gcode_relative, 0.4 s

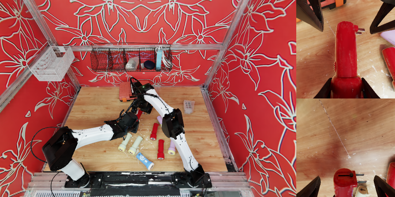R 408 -6 107, 7 18 -98, -31 -93 -19, 91. L 320 35 92, 64 -24 -73, -35 -94 -1, 45. Camera -127 -66 882, 64 1 -77, 0 -100 -1

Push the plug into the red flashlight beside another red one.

T1 G91 G1 X-2.4 Y3.9 Z-10.5 A-0.6 B0.3 C0.0 S90.6
T2 G91 G1 X0.0 Y0.0 Z0.0 A0.0 B0.0 C0.0 S28.1
